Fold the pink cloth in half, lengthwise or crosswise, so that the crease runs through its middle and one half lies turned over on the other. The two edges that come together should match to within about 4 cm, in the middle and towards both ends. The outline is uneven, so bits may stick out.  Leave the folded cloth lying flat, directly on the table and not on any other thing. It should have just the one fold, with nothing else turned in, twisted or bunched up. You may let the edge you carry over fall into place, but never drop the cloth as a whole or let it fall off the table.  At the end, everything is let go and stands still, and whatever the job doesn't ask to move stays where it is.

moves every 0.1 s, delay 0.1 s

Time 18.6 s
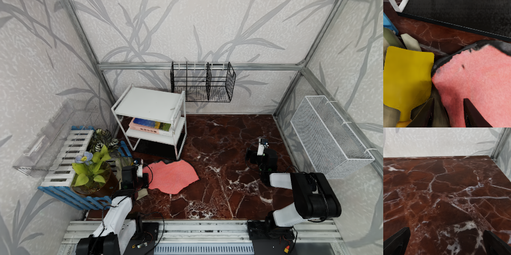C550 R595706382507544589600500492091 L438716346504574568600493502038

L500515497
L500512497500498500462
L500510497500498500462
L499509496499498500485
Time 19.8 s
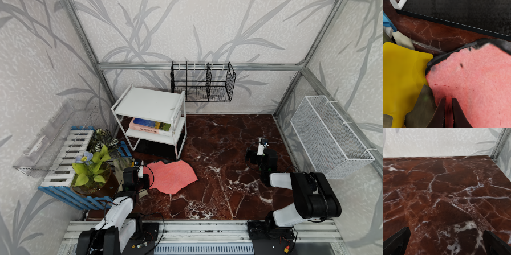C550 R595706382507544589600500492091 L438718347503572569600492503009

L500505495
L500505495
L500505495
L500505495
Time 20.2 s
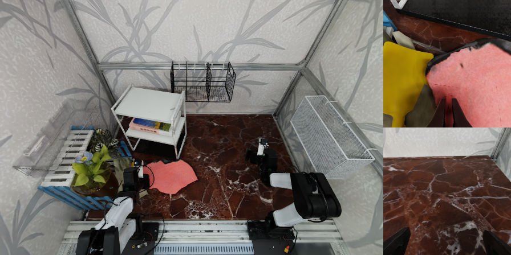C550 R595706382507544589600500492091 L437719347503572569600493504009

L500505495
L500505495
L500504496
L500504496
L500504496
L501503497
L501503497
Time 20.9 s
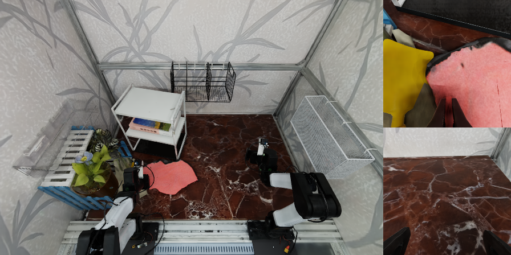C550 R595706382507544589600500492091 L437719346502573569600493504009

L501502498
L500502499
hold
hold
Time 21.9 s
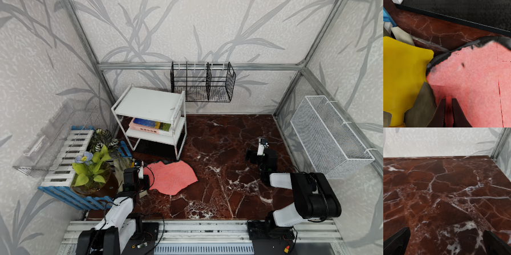C550 R595706382507544589600500492091 L437719346503573568600493504009

hold
hold
hold
L502478497502501503493
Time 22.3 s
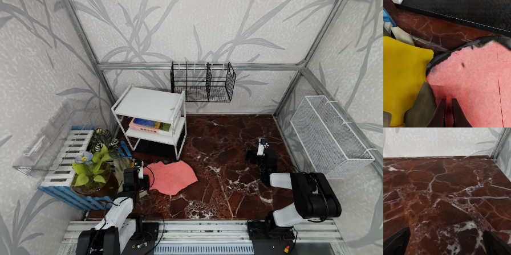C550 R595706382507544589600500492091 L437719346503573568600493504009

L503458494504501506493
L506440491505501510493
L506427495508500511493
L512422496509498512493
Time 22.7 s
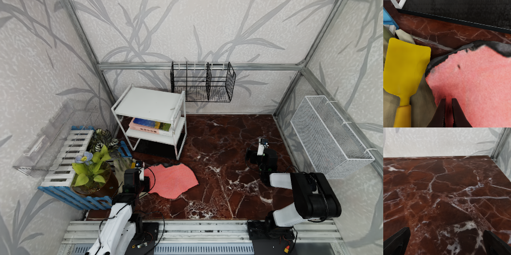C550 R595706382507544589600500492091 L440712341501574568600499500009

L515425494509495512493
L520428493509494512493
L519426495511490512493
L522429497513488512493
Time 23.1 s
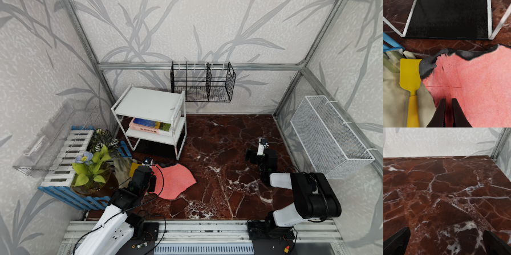C550 R595706382507544589600500492091 L452692335496573569598516489009

L526433499514487511493
L527444502515487508493
L527451504516487505493
L527458505515488502493
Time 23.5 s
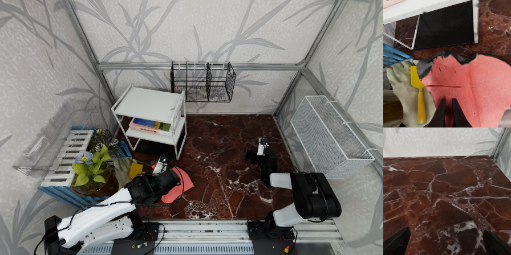C550 R595706382507544589600500492091 L464681333481569570592537489009

L532464505515491500493
L539470505514493499493
L539476505513495498493
L541484506511496497493
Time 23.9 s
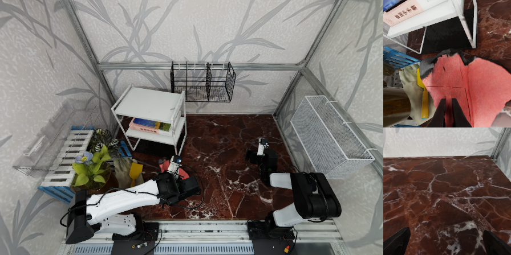C550 R595706382507544589600500492091 L473677332472563572588547493009

L542490506510497497493
L545495506510498497493
L546502505509500498493
L545506505509500498493
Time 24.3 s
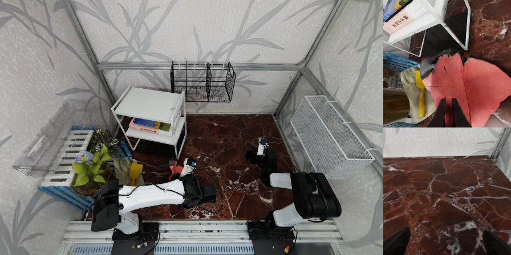C550 R595706382507544589600500492091 L486681332466558574583556494009

L541506505508500498493
L541510505508500498493
L540514505507501498493
L539517505507501498493
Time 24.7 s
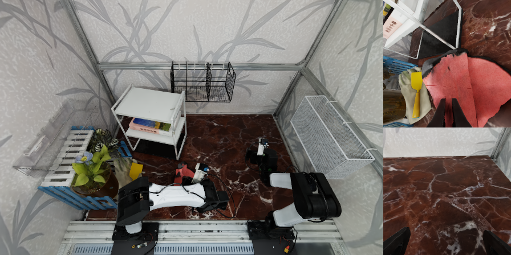C550 R595706382507544589600500492091 L494688331462555575578562494009

L540520505506501498493
L541521505506501497493
L540519505506502496493
L532512505505501494493
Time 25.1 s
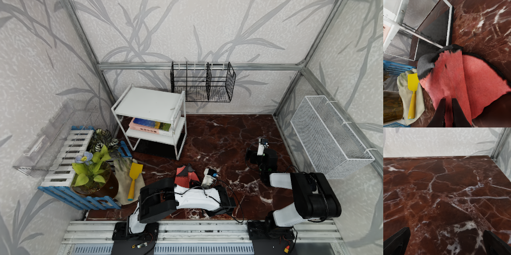C550 R595706382507544589600500492091 L503699331458550576571570493009

L530509504504501493493
L530506504504500493493
L531505503504501493493
L528505502504501494493
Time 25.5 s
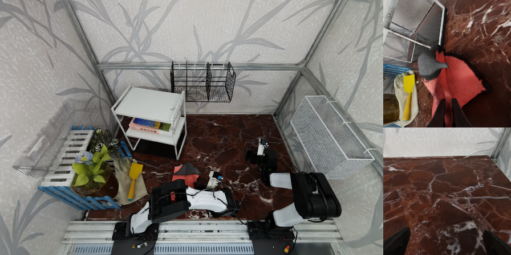C550 R595706382507544589600500492091 L509704332457549576570571493009

L524502501504501495493
L522500502504500494493
L521500502503500494493
L520499502503500495493
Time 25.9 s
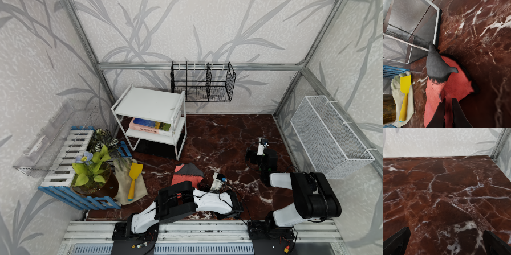C550 R595706382507544589600500492091 L512706331457549576569572492009

L520500502503500495493
L518500502503500495493
L515498501503500495493
L514496502503500494493
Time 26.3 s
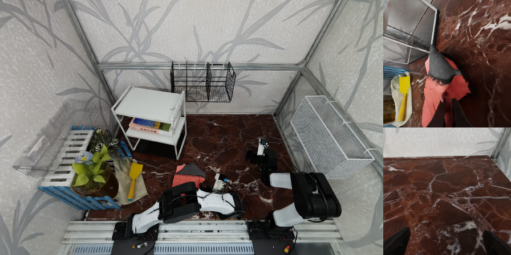C550 R595706382507544589600500492091 L514708331456548576567574492009

L513495502503500493493
L513495502503500493493
L513495502503500493493
L513495502503500493493
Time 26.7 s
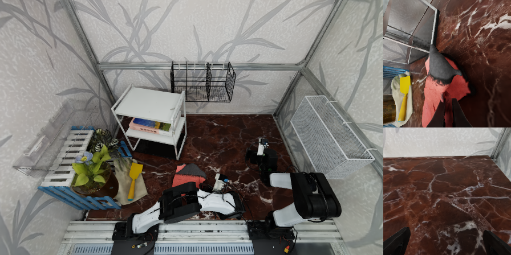C550 R595706382507544589600500492091 L514707331457548576568573492009

L511496501503501494493
L508498501502501496493
L505499501502501498493
L504499502
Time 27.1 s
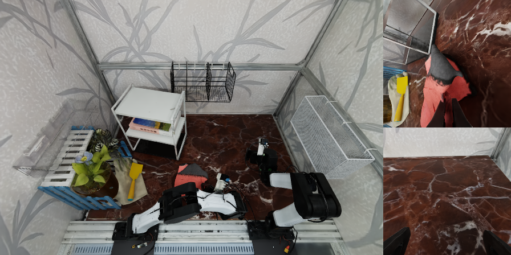C550 R595706382507544589600500492091 L516707331459549577571570493009

L503499502
L501500501
hold
hold
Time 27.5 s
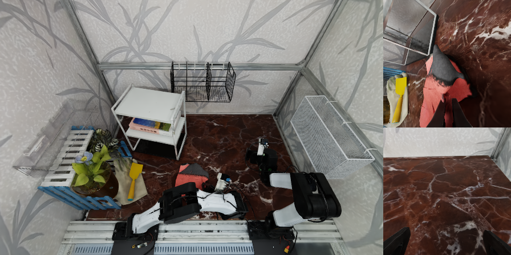C550 R595706382507544589600500492091 L517706332460548578572570494009

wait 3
L500501500500500500520
L499501500500500500520
L499501500500500500515
hold
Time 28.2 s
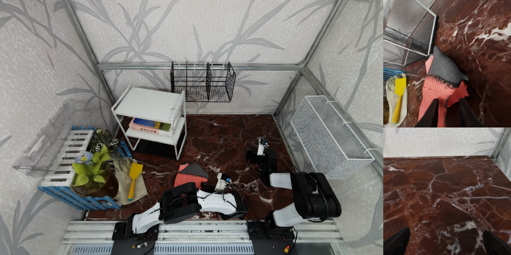C550 R595706382507544589600500492091 L517706332460548578572569494027

hold
hold
L505494495499501497500
L512487490499502493500
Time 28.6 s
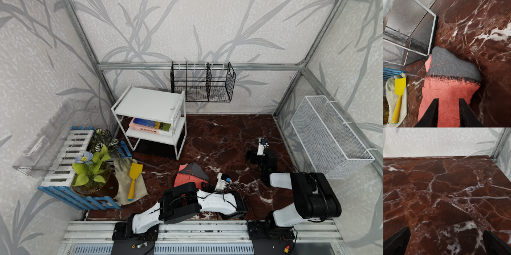C550 R595706382507544589600500492091 L517706332460548578572569494027

L520472483498505486510
L527457478496506478510
L524441481495507473519
L519431486493507470514
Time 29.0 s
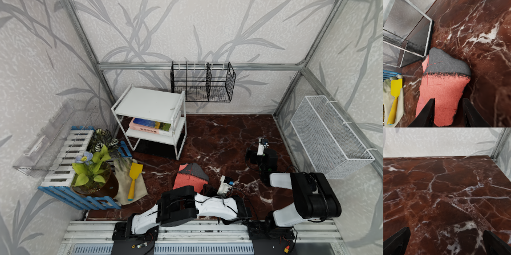C550 R595706382507544589600500492091 L523699326472553580579560488043

L508434492492508471521
L502442495491509473514
L499465497493507483507
L503484498494505491500
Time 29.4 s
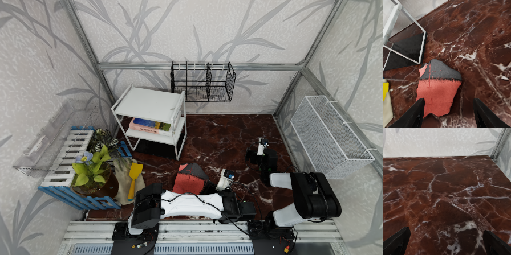C550 R595706382507544589600500492091 L524679324495561579592534480064

L505498500495503496500
L503503500496502499500
L502502501496501499500
L501500501497501498500
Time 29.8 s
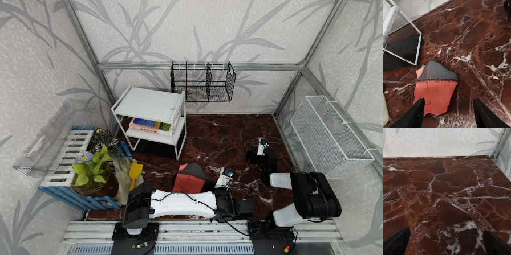C550 R595706382507544589600500492091 L525678323497562578592532478064

L501499501498500498500
hold
L500497499
L500496500
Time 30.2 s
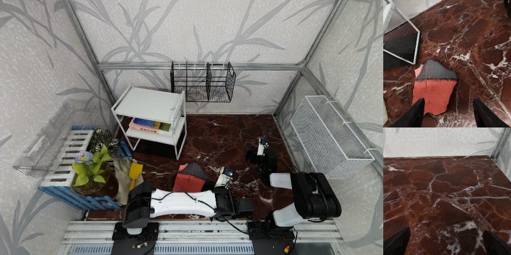C550 R595706382507544589600500492091 L525680324497564577592532477064

L500496500
L499496500
L499496500
L500496500
hold
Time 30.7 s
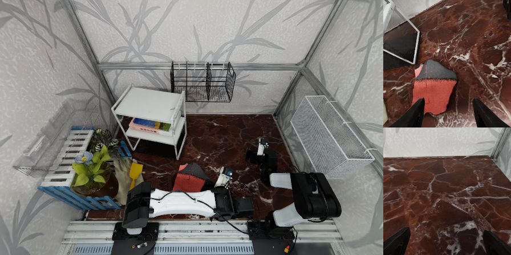C550 R595706382507544589600500492091 L525679324498564577592531477064

hold
hold
hold
hold
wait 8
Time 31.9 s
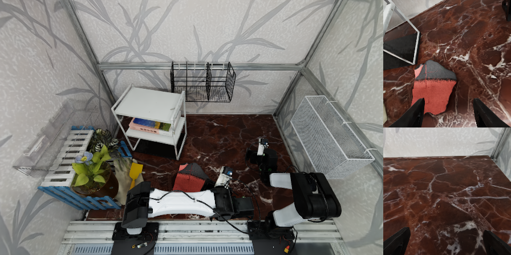C550 R595706382507544589600500492091 L526678324499564577592530477064

done
